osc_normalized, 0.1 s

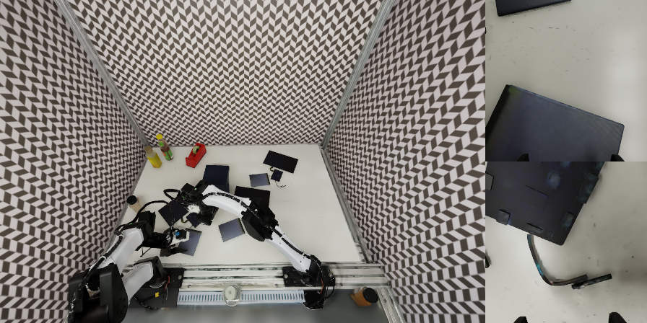R 231 112 40, -5 0 -100, 94 -34 -5, 49. L 121 212 39, 8 -69 -72, -99 -10 -1, 50. Camera -112 -53 880, 64 1 -77, -1 -100 -2

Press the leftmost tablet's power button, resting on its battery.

[-0.002, -0.001, -0.002, 0.000, 0.000, 0.000, -0.04, 0.000, 0.000, 0.000, 0.000, 0.000, 0.000, -0.04]
